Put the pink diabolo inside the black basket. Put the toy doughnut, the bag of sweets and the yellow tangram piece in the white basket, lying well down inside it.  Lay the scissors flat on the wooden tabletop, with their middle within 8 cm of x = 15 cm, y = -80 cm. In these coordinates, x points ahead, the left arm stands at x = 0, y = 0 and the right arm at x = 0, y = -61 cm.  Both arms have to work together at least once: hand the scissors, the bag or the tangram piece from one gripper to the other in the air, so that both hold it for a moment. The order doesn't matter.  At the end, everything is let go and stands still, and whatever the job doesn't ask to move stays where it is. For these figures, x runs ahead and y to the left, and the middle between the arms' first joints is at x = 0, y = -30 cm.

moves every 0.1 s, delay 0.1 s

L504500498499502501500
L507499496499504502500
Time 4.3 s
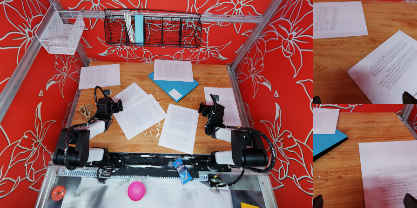C561 R592722372516545588599494485095 L439720376497555584600499505096

L515498491498508504500
L523496486497512507500
L532496480496517509500
L535500475494520512500
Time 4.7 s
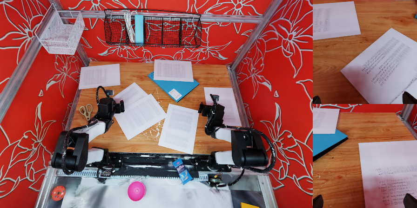C561 R592722372516545588599494485095 L446718373503555584600502495096

L535504472492521513500
L535507470491521514500
L534507469491522514500
L534505470492522514500
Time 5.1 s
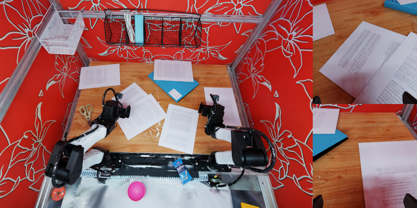C561 R592722372516545588599494485095 L458718364516560578595512471096

L532502471493521514500
L533498473494522514500
L533495474495521514500
L531494475495521514500
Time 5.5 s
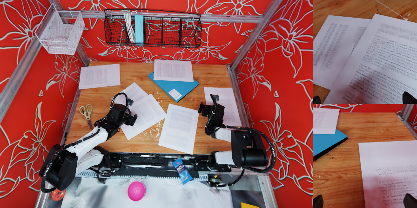C561 R592722372516545588599494485095 L470718354527567569583520448096

L530495473495521514500
L528496473496521514500
L528497472496521514500
L527498472496521514500
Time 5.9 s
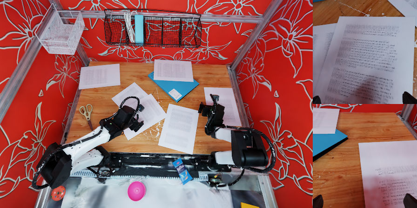C561 R592722372516545588599494485095 L482717345535573558565526428096

L527499472496521515500
L526500471496521515500
L526500471496521515500
L525500471497521515500
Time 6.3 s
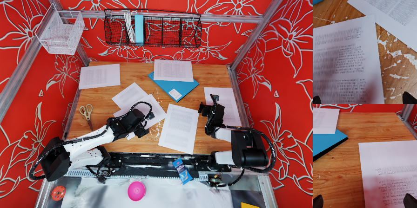C561 R592722372516545588599494485095 L493717335539580545542529414096

L525500471497521515490
L525500470497521515490
L525501470497521515495
L524501469498521515500
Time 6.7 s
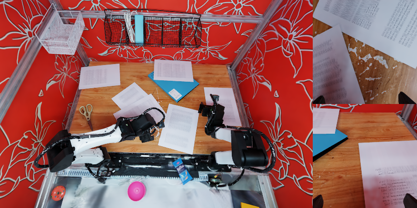C561 R592722372516545588599494485095 L503716325538586534517530406086

L524502469498522515500
L523503468498522515500
L523503468498522514500
L522503467497522514500
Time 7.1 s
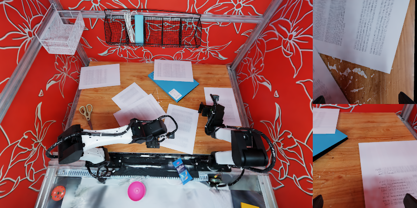C561 R592722372516545588599494485095 L513717314535591524491529405086

L522503466497522514500
L522503466497523514500
L521504465498523514500
L519505465498523514500
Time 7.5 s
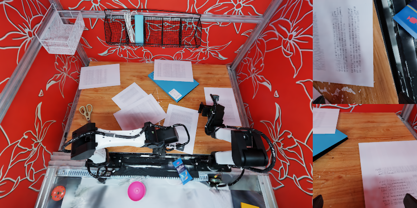C561 R592722372516545588599494485095 L523717304530594515467525409086

L518505465498524514500
L517505465498524514500
L517505465498524514500
L516505465498525513500
